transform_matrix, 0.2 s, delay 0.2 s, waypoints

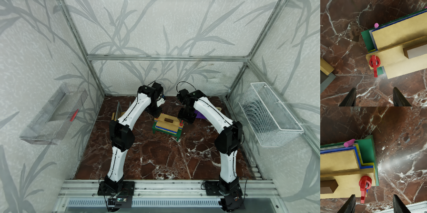R 345 -100 174, 3 5 -100, -47 -88 -6, 49. L 392 95 193, 15 -9 -98, -62 -78 -2, 49. Camera -115 62 886, 64 -1 -77, 0 -100 1
right matrix: 0.881 -0.472 0.026 0.345 -0.473 -0.880 0.053 -0.100 -0.002 -0.059 -0.998 0.174; gripper: 0.049
left matrix: 0.769 -0.622 0.148 0.392 -0.616 -0.783 -0.089 0.095 0.171 -0.023 -0.985 0.193; gripper: 0.049

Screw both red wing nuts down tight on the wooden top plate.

right matrix: 0.961 0.063 0.269 0.324 0.013 -0.982 0.186 -0.200 0.276 -0.176 -0.945 0.221; gripper: 0.051
left matrix: 0.774 -0.565 0.285 0.347 -0.524 -0.825 -0.214 0.191 0.356 0.017 -0.934 0.216; gripper: 0.050
